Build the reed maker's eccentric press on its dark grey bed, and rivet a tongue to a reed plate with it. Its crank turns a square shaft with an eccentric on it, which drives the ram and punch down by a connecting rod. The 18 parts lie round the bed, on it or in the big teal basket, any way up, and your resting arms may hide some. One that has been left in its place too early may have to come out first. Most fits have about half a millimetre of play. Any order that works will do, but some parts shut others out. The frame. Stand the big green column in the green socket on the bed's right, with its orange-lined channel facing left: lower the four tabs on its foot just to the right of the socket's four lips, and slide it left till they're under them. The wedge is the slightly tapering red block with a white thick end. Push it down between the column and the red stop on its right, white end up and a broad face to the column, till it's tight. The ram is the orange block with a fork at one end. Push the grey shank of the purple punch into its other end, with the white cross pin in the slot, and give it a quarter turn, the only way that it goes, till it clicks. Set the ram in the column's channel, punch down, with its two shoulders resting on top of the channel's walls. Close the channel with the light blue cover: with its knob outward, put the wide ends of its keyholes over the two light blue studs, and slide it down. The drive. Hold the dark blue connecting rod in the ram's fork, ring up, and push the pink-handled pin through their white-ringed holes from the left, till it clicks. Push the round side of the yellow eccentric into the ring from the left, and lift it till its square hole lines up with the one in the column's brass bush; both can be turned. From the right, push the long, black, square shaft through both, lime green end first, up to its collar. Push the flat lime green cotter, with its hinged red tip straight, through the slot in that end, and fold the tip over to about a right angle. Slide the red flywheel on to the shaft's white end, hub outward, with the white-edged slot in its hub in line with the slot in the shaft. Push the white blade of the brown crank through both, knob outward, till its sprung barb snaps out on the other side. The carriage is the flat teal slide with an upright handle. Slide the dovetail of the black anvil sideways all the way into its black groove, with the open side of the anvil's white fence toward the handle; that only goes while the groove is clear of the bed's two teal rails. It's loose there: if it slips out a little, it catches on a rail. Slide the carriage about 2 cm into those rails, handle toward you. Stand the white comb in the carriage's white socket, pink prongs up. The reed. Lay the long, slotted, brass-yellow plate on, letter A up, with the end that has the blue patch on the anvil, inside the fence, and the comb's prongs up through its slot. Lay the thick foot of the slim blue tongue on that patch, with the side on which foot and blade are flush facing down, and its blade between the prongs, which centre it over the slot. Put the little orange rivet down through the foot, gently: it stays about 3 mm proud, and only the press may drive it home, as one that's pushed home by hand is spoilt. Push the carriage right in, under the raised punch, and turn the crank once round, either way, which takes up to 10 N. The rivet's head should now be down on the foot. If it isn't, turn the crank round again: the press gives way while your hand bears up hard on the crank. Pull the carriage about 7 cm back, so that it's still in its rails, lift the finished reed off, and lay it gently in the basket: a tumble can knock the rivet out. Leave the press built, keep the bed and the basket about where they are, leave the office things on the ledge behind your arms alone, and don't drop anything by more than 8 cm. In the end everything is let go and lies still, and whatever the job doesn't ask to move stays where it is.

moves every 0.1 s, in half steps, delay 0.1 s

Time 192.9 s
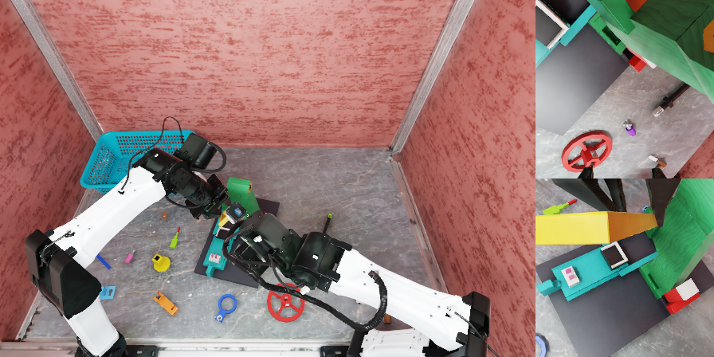C551 R491657335459569560569479570058 L475669359544589514570457557032

L522562500479486509500
L518576502479488512500
L517578503477490513500
L514570503482492512500
L515554504487494509500
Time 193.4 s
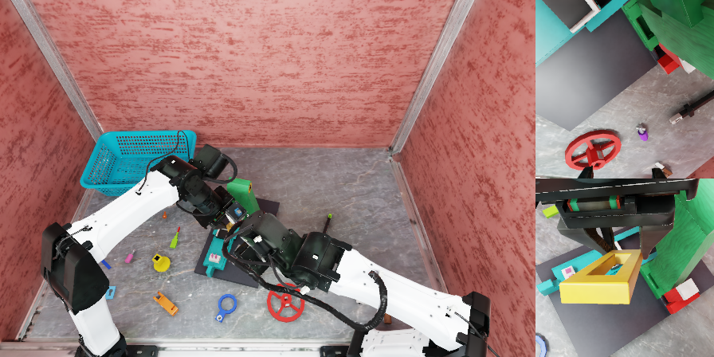C551 R491657335459569560568479570058 L477678357538592505568468566032

L511546502488494508500
L511544502488496508500
L509544503488496508500
L509544503489496509500
L509542503491498508500
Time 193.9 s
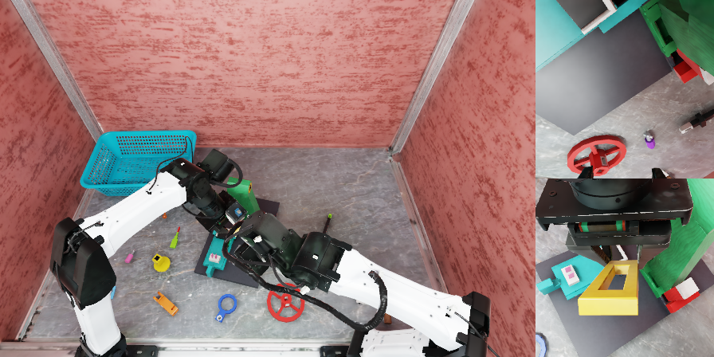C551 R491658335460569560568479570058 L478682356536593502568473569032

L511540502491498508500
L509536503492498506500
L508532504493498504500
L506526506495498503500
L506524506495498503500
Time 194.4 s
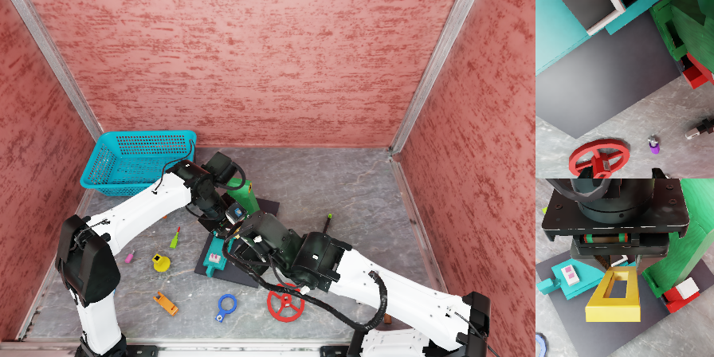C551 R491658335460569560568479570058 L478685356534594500568476569032

L507524507
L507522507
L507520507
L506510506
L506500506
